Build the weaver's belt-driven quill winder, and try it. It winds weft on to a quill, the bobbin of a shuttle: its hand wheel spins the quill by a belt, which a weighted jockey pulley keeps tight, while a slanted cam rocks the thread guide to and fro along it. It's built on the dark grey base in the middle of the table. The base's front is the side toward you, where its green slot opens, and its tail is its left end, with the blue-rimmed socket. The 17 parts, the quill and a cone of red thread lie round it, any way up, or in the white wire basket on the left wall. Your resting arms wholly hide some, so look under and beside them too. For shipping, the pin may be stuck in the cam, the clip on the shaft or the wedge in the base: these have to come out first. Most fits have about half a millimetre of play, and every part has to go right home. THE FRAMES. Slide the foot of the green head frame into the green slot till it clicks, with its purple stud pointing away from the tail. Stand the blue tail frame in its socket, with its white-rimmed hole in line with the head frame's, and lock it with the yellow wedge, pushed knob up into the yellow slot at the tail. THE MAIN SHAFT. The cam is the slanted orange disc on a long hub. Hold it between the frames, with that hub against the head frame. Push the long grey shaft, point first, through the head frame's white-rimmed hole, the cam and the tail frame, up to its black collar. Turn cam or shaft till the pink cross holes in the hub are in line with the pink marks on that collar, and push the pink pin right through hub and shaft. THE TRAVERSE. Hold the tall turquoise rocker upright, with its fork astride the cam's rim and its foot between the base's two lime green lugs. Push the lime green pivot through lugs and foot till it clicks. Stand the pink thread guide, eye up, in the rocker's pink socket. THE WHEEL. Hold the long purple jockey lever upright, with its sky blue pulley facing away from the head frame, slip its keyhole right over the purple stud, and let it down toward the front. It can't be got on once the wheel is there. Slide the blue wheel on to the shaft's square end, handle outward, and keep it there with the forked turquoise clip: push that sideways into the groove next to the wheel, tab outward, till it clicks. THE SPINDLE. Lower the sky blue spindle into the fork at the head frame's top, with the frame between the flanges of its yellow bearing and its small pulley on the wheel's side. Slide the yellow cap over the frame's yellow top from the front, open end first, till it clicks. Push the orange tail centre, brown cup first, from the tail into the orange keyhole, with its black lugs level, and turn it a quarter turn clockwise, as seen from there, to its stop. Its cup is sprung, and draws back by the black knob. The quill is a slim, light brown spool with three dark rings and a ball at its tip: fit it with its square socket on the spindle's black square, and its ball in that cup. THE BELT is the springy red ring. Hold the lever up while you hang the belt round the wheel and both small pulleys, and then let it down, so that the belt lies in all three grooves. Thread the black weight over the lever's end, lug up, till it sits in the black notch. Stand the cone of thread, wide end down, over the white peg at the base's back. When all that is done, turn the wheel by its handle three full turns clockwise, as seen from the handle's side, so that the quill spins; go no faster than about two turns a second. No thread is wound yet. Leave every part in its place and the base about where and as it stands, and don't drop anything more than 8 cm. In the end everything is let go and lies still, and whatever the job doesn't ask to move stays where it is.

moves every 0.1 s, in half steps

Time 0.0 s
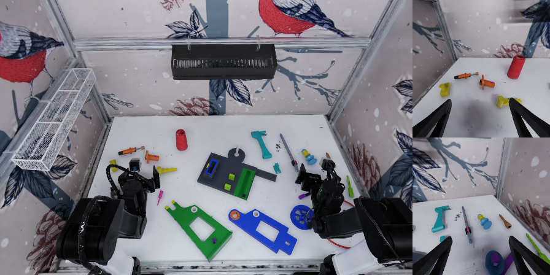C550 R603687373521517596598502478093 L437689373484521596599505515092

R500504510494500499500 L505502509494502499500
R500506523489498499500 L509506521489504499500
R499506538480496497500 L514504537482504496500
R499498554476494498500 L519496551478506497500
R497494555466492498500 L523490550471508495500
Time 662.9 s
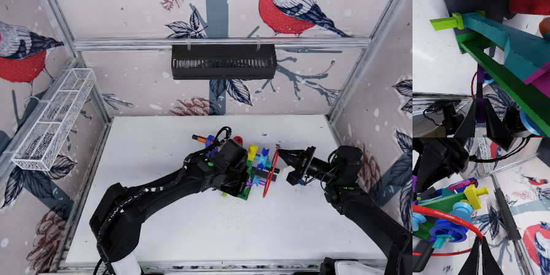C550 R557651366419509558513407534005 L536675349559578523536449578014

R484498535500512503500
R487492533500512503500
R482490532500510503500
R483486531501508502500
R495482529502508503500
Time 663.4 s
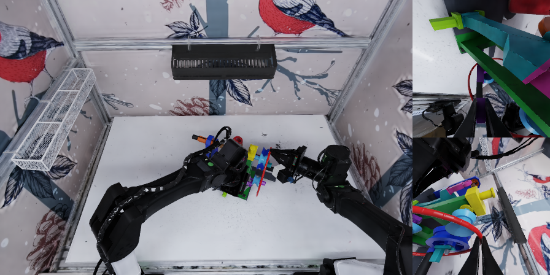C550 R552653369420511559514407535005 L536674349559577524536449578014

R496478528504508502500
R494478525504508502500
R488480524504506502500
R483480523502504503500
R484480522
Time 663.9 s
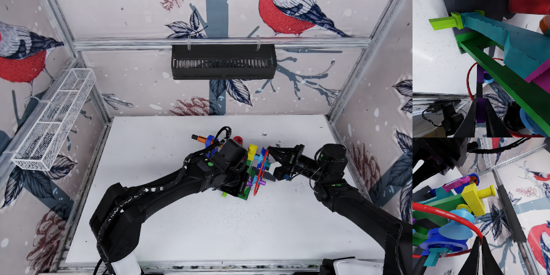C550 R551653371422512561514407535005 L536674349559577524536449578014

R489478519
R492476516505502504500
R495476514505500504500
R495476514505500504500
R495476514505500504500
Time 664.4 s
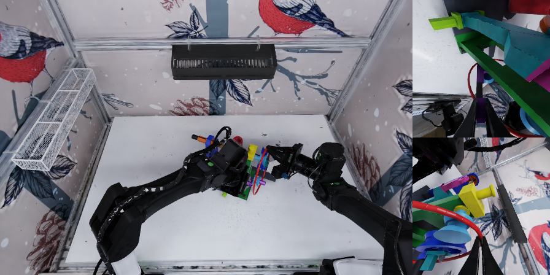C550 R550653372422512562515408535005 L536674349559577524536449578014

R495478509505500504500
R495482504
R496486501
R498490501
R498494501
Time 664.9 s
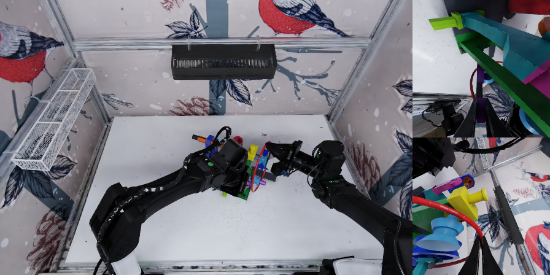C550 R549649373422508562516407532005 L536674349559577524536449578014

hold
R506512501
R506516501494502499500
R506514501
R506514501
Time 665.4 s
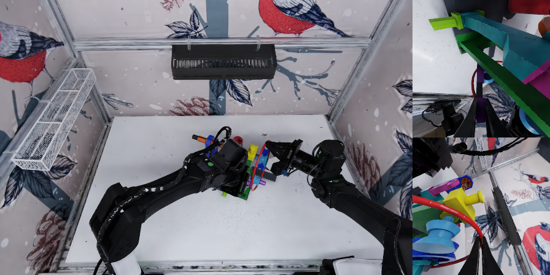C550 R549649373422507562516406531005 L536674349559577524536449578014

R504514499
R504512499
R502512499
R502512499
R502512499
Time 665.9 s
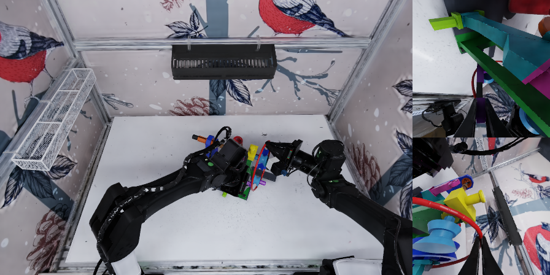C550 R549649373422508562516407532005 L536674349559577524536449578014

R502510499
R502506499
hold
hold
hold
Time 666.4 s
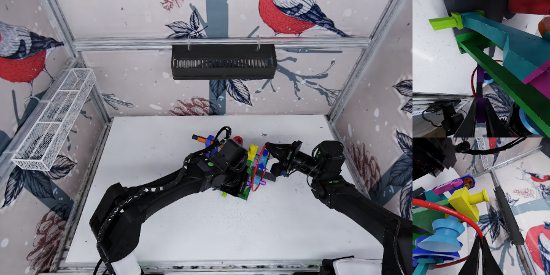C550 R549650373422509562516407533005 L536674349559577524536449578014

hold
hold
hold
hold
hold
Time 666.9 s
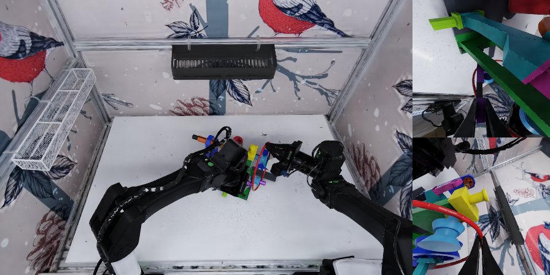C550 R549650373422509562516407533005 L536674349559577524536449578014

hold
hold
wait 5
R504498505
R506498511503500500500
R508498514506500501500
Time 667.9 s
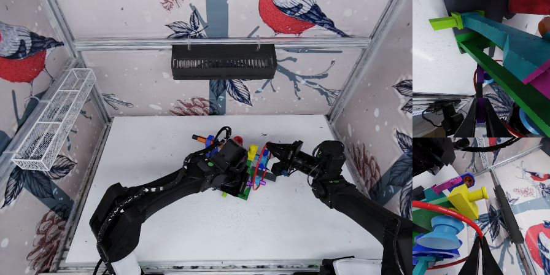C550 R550651373422509562516407534005 L536674349559577524536449578014

R505496514
R499490508507496502500
R495486504508496501500
R494486502508496501500
R496486501506496501500
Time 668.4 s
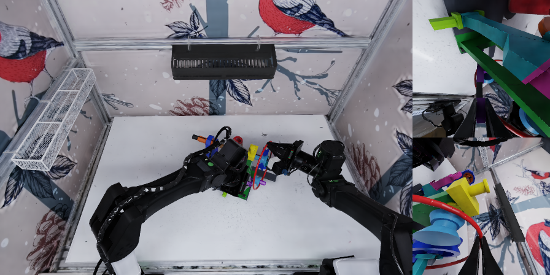C550 R551652374423509563517407533005 L536674349559577524536449578014

R496488501506496501500
R497488502
R497490502
R498490504
R500488503
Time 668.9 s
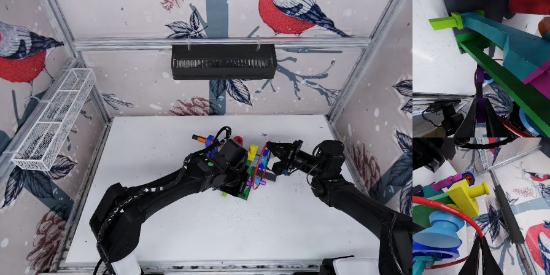C550 R550651374422508562516407532005 L536674349559577524536449578014

R500490503
R501494502
hold
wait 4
R498500497501498502500
R498498494502496503500
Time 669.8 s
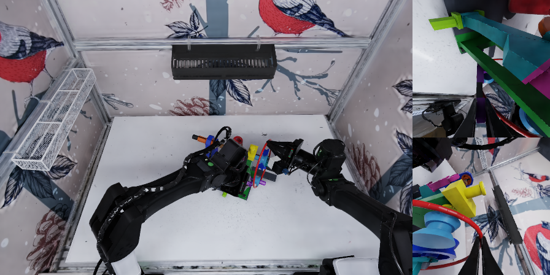C550 R550650375421507561516406531005 L536674349559577524536449578014

R498498491502494506500
R498502491500492507500
R498506491499490508500
R497512490498490507500
R497514490498490507500
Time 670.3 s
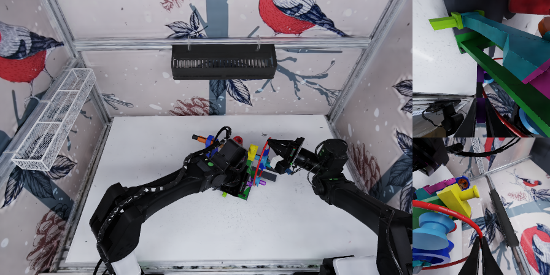C550 R550647374418501558518406528005 L536674349559577524536449578014

R499516488496490505500
R500520490495492506500
R500522490495492506500
R500522490495492506500
R498522491495492506500
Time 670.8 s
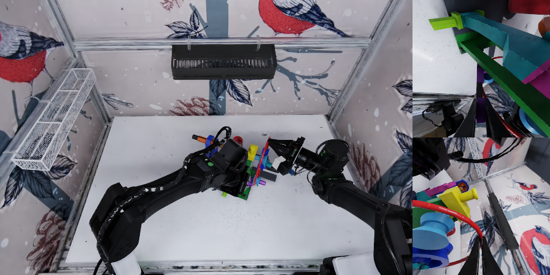C550 R551647374416497554520406527005 L536674349559577524536449578014

R500520490495494506500
R500520490494494505500
R500520490492496503500
R500520493492498503500
R498522494491500502500
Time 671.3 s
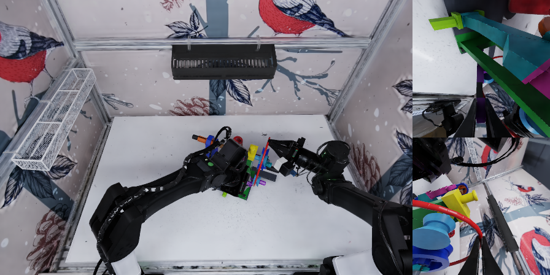C550 R551647373414495551521406527005 L536674349559577524536449578014

R499520496491500502500
R500514500494500502500
R501508502
R500504500
hold
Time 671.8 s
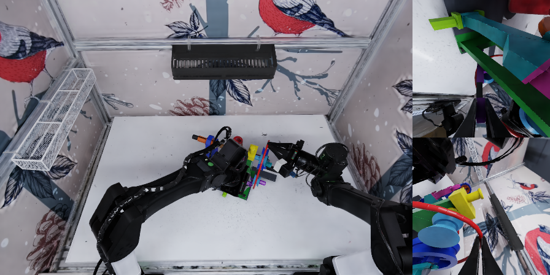C550 R551650373414496551522407531005 L536674349559577524536449578014

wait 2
R501504502496500501500
R501510502490502503500
R501516502485500507500
R501522502480500507500
R502516503485500507500
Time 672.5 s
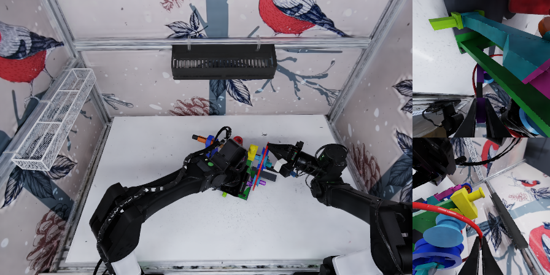C550 R551652373414497551525410536005 L536674349559577524536449578014

R500516503485500507500
R501518502483498508500
R501516502486500505500
R501518502484500505500
R501516502484500505500
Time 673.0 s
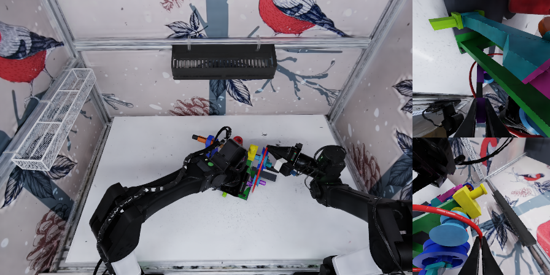C550 R551654373414498551528414543005 L536674349559577524536449578014

R501514502486500505500
R502514503490500503500
R501512504493500500500
R501508504
R501506502
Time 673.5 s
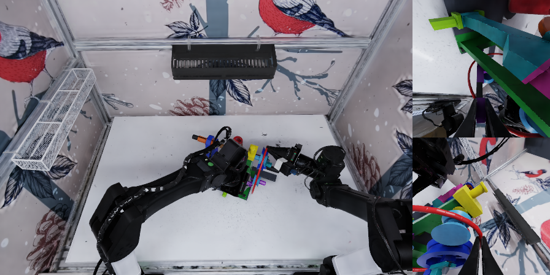C550 R551655373414499551529417547005 L536674349559577524536449578014

R501506502
R501504502
R501504502
R500504503
hold
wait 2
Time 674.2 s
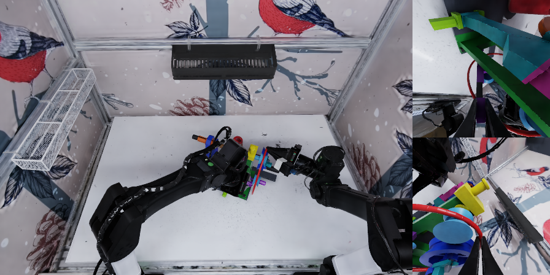C550 R551656373414500552529418548005 L536674349559577524536449578014

R500496500
R500494500
R500494500
R500494500
R500494500
R500494500503500500514
R500494500501500502508
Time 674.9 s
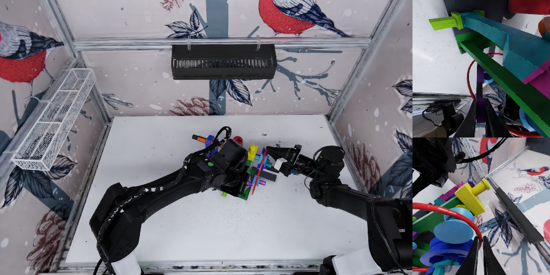C550 R551656373414500551529418549013 L536674349559577524536449578014

R500494500
R500494500
R500496500
R500496500
hold
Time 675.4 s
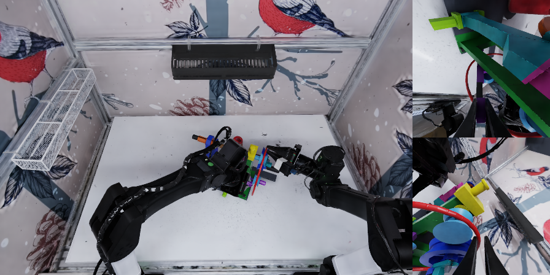C550 R551656373414500551529418549013 L536674349559577524536449578014

hold
hold
hold
hold
R509502495
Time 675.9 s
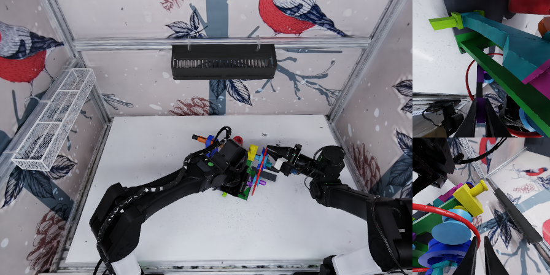C550 R551656373414499551530417548013 L536674349559577524536449578014

R520504493
R530506487
R535508480499500498500
R536508472
R531510468
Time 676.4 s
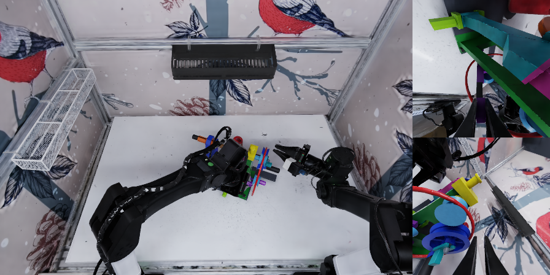C550 R558655372415498553531417546013 L536674349559577524536449578014

R525512471496496498500
R518516474494494499500
R515516476494496499500
R513516477493496500500
R511516479494496499500
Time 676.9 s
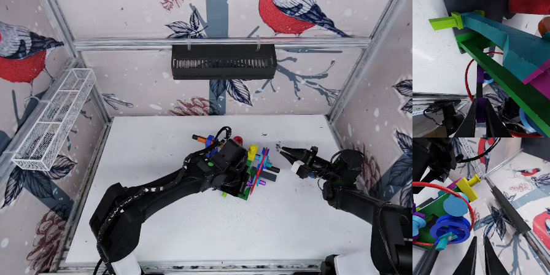C550 R563654370415498552530416546013 L536674349559577524536449578014

R511514479494498499500
R511514479494498499500
R505514481493498500500
R501516484493498500500
R497520487491498502500
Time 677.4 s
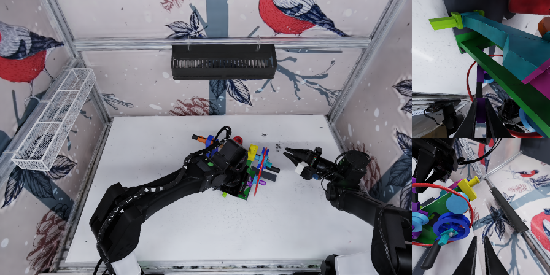C550 R565654369414498552529416545013 L536674349559577524536449578014

R497520490491500502500
R497518490493500500500
R498516491493500500500
R500512493
R499508496
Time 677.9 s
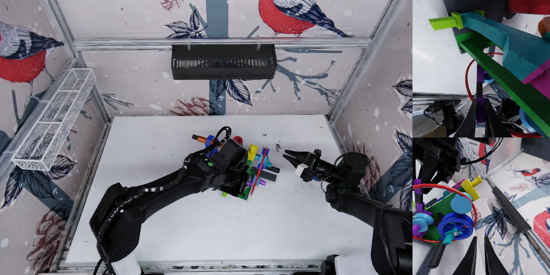C550 R565655368414499552529417548013 L536674349559577524536449578014

R500506497
R499504498
hold
hold
hold
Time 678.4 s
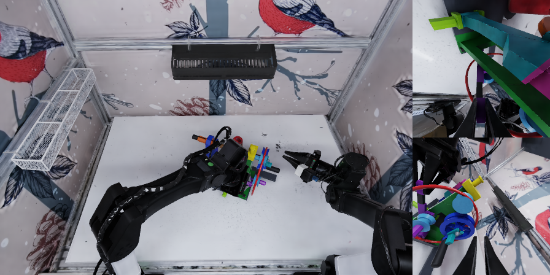C550 R565656367414500551530418549013 L536674349559577524536449578014

hold
hold
hold
hold
hold
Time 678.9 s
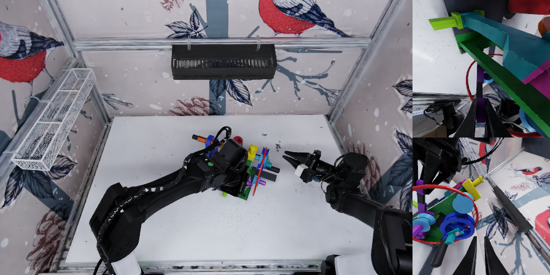C550 R565656367414500551529418549013 L536674349559577524536449578014

hold
hold
hold
hold
hold
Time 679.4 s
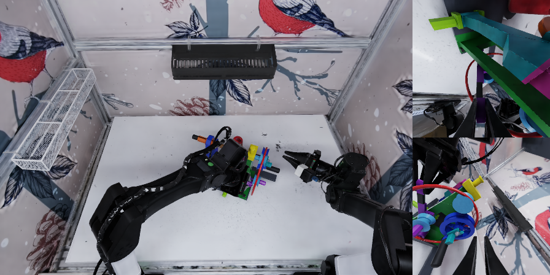C550 R565656367414500551529418549013 L536674349559577524536449578014

hold
hold
hold
hold
hold
hold
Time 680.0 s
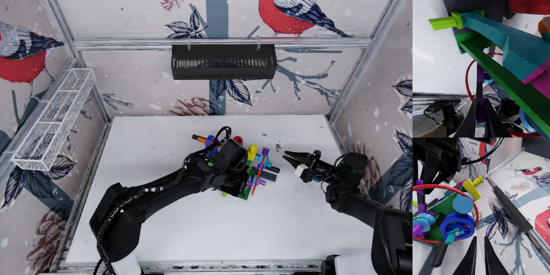C550 R565656367414500551529418549013 L536674349559577524536449578014

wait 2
L498504494503506498500
L497506487508510497500
L494510482512516493500
L493510480518522491500
L493514478521526489500
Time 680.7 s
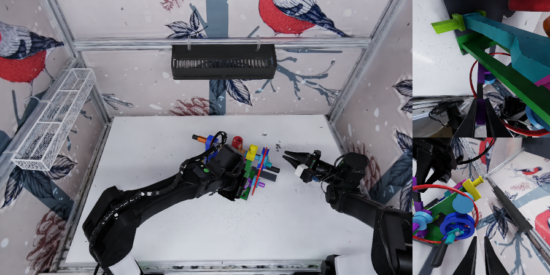C550 R565656367414500551529418549013 L534677347562575525539444573014

L496516475521532489500
L499518473523534487500
L502518470524538489500
L501522469527540489500
L498524468527540489500
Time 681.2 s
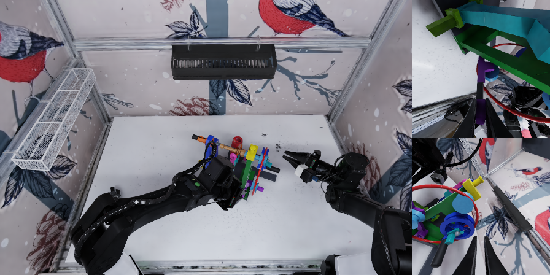C550 R565656367414500551529418549013 L533681341570568524546432557015

L498528468528542491500
L498532468530542492500
L500534467529542495500
L498536468529542498500
L496536472527540499500
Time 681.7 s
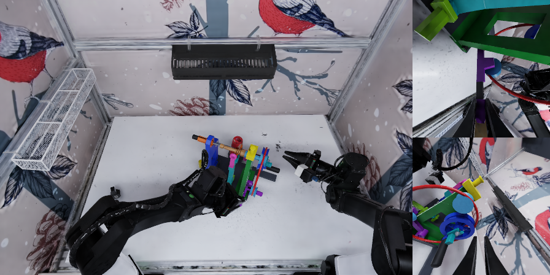C550 R565656367414500551529418549013 L531687336576562520553423534015

L496540472526538501500
L496542472524538502500
L499544473524536505500
L502546473522536506500
L504546472522536506500
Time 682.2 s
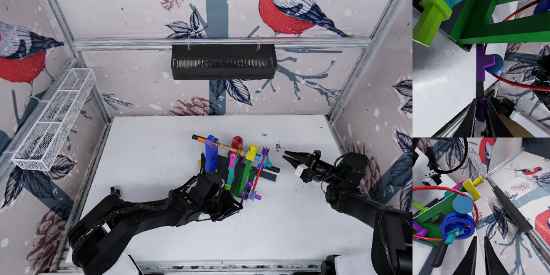C550 R565656367414500551529418549013 L530693333578561516559421513015

L502546476521532504500
L501544479519530505500
L501534484515524503500
L502532486514520505500
L503530488512518503500
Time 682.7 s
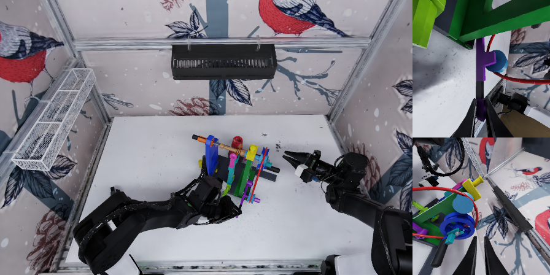C550 R565656367414500551529418549013 L529698331577562513563422499015

L503532488512518506500
L503532488512518506500
L501534489512518506500
L501532489511516504500
L503526490510514503500
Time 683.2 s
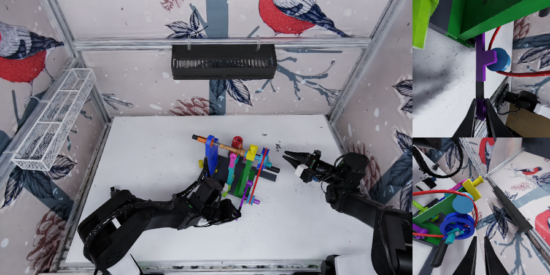C550 R565656367414500551529418549013 L529701330576563512564424491015

L504520492506510501500
L504516492504508502500
L504514492503508500500
L502514493503508500500
L502514493503508500500
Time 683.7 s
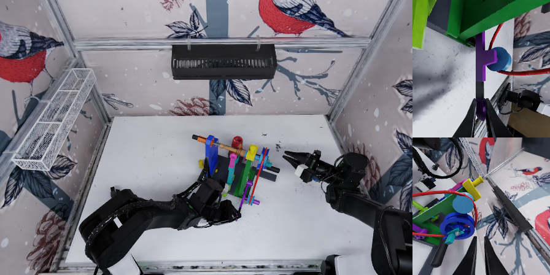C550 R565656367414500551529418549013 L529702330576564511565425488015

L502512493503506500500
L504508495
L502504496
L502502496
L502500496
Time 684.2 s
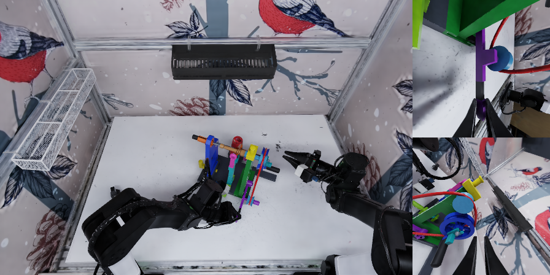C550 R565656367414500551529418549013 L529704330576564511565425486015

hold
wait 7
L500500497497502500520
L500500497497500500520
L497500502498498501511
L493502510
